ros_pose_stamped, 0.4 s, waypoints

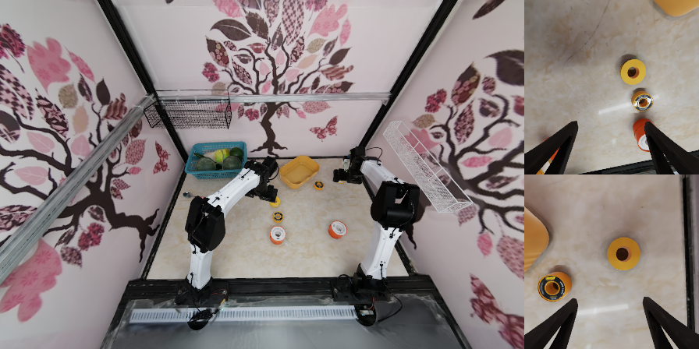R 494 -386 75, 34 -5 -94, -14 -99 0, 87. L 356 63 130, 15 -6 -99, -29 -96 1, 88. Camera -57 63 797, 64 0 -77, -1 -100 -1
right_pose: {position: {x: 0.4943, y: -0.3857, z: 0.0754}, orientation: {x: 0.983, y: -0.069, z: 0.173, w: 0.012}}
right_gripper: {position: 0.0872}
left_pose: {position: {x: 0.3565, y: 0.0632, z: 0.1296}, orientation: {x: 0.986, y: -0.145, z: 0.077, w: 0.019}}
left_gripper: {position: 0.0876}

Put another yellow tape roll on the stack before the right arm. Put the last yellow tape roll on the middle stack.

right_pose: {position: {x: 0.5563, y: -0.4148, z: 0.0528}, orientation: {x: 0.969, y: -0.094, z: 0.228, w: 0.022}}
right_gripper: {position: 0.0879}
left_pose: {position: {x: 0.3996, y: -0.0022, z: 0.0671}, orientation: {x: 0.975, y: -0.190, z: 0.117, w: 0.021}}
left_gripper: {position: 0.0882}
